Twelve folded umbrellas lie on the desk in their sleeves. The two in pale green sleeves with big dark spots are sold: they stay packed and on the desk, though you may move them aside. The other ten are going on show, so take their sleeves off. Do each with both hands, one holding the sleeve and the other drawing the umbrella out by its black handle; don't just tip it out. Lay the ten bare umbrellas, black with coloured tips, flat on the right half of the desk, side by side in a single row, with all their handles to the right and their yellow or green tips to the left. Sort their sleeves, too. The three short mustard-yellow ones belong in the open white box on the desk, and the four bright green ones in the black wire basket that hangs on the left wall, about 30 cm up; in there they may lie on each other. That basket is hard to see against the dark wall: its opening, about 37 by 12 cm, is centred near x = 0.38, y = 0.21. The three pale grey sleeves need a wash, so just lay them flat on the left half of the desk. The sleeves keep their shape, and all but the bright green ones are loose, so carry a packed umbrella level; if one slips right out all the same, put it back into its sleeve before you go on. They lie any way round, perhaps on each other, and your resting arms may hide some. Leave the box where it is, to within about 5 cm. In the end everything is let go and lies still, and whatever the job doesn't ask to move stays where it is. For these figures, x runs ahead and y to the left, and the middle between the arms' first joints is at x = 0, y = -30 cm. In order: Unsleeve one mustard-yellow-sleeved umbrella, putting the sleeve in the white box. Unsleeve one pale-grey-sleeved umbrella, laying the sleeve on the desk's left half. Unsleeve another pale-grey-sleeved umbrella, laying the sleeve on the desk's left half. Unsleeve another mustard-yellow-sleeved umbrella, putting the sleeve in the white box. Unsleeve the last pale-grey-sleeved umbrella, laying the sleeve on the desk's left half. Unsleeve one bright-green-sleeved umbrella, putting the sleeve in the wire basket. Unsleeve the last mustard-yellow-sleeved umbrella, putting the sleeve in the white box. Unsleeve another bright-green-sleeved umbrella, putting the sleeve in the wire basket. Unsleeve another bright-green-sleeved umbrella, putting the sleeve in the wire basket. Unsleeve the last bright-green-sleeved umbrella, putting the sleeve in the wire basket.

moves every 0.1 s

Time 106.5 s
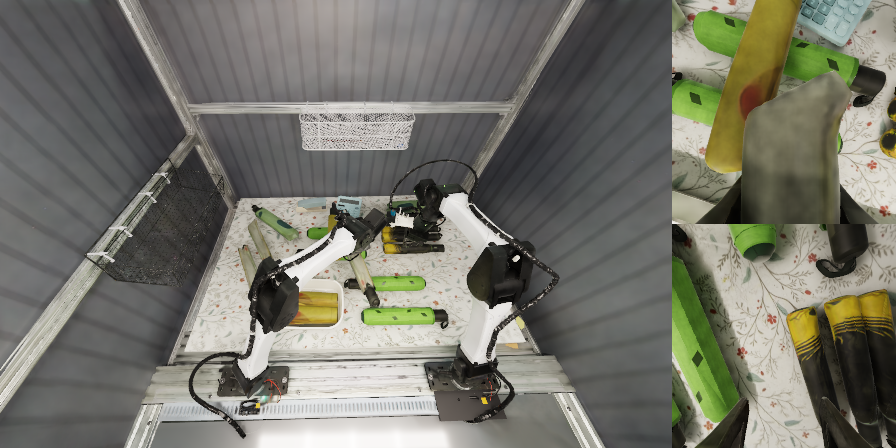C551 R559664367474597505531503595049 L507664364489586551594493533042

R466478491504513503506 L473472527509484485490
R466475492505514503506 L473471527510484485490
R467476493504515503500 L475470526511485486490
R466476493504515503500 L475469527512485486490
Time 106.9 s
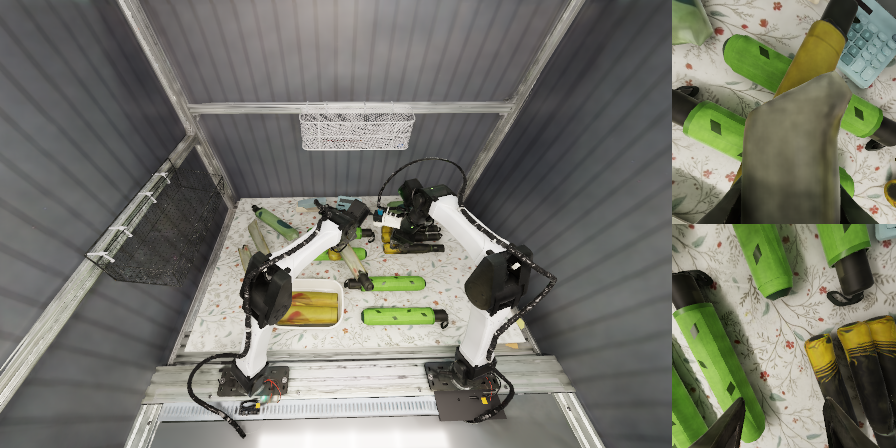C551 R547660363473596507538504592054 L496664373486585551587486547042

R466476494505516503500 L474469527512484486490
R467473496506516503500 L475468527512485486490
R466469498507516504500 L474469528513484487490
R466467499508516505500 L474470528513485487490
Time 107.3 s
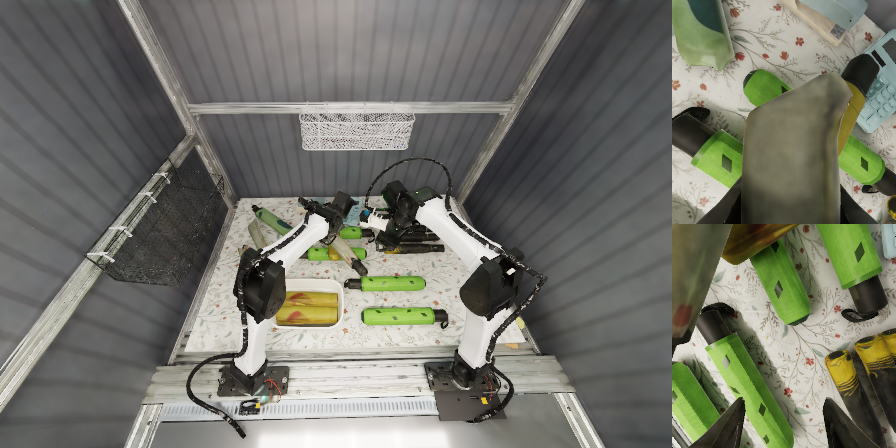C551 R534657359474596510547504588054 L485664382484583553577477559042

R469469499507516505500 L477471527513485488490
R479476501506513504500 L486473520511489490490
R483477503506512503505 L490474518511491491490
R486481503506511503505 L494475517511492492490
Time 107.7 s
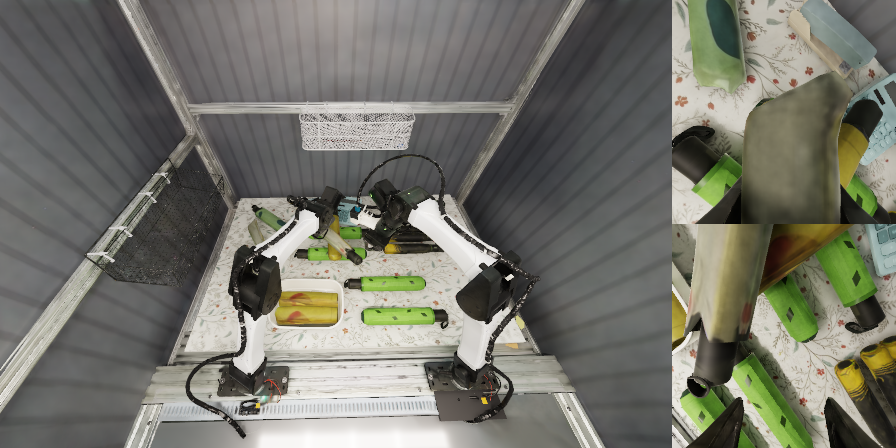C551 R526652358473595515555502583058 L478663387481581555569471566042

R486483503505510502500 L494476518511492492490
R487486502504509502500 L493477518510492492490
R489487504504508502500 L495477517510493493490
R492491504503507502500 L498478516509494493490
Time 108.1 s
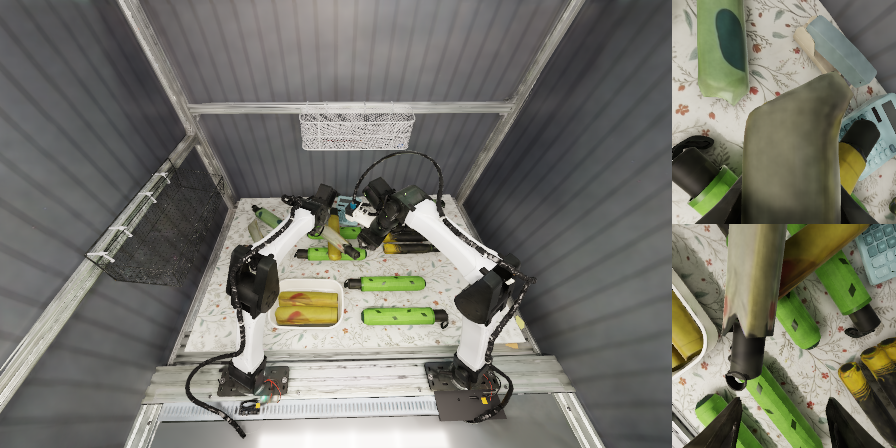C551 R522648357472594519559501581059 L474662390480581556565468569042

R493495504502506501500 L500478516509495494490
R493496504502506501500 L500478516510495494490
R492495504503506501500 L499478516510495494490
R493495504503505501500 L500478515509495494490
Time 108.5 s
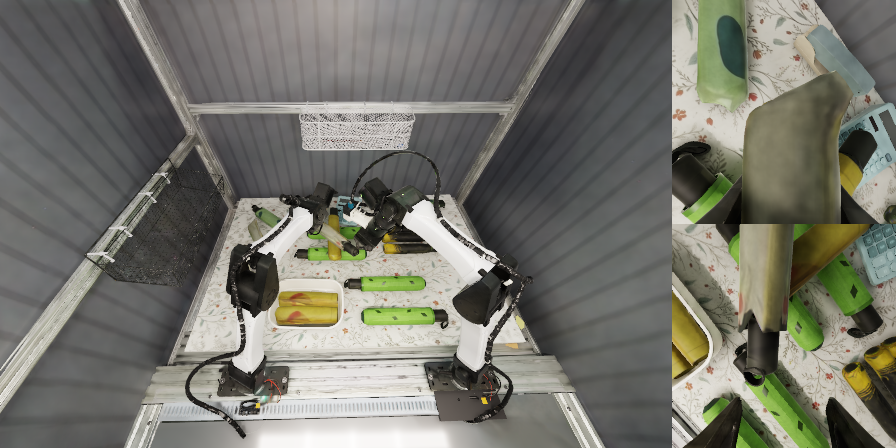C551 R519647356473594520562501579059 L472662392479580557562466571042

R495495505503504501500 L502479513509496495490
R497496507503504501500 L504478511508497495490
R499497507502503501500 L505478509508497495490
R499498507502503500500 L505478509508497495490
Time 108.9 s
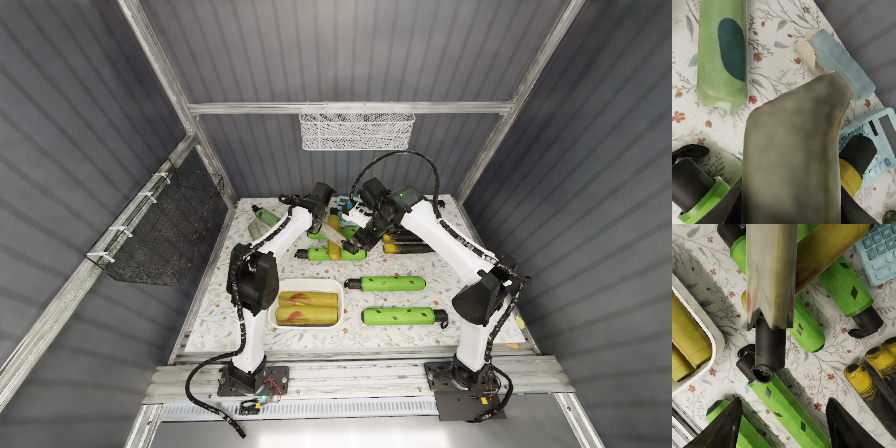C551 R518647356473594521563501578059 L471662393479580557560465571042

R499498507502502500500 L505478509508498495490
R500498506502503501500 L505480508507498496490
R500498505502502501500 L504485506506499497490
R499498504 L502489503504499498490
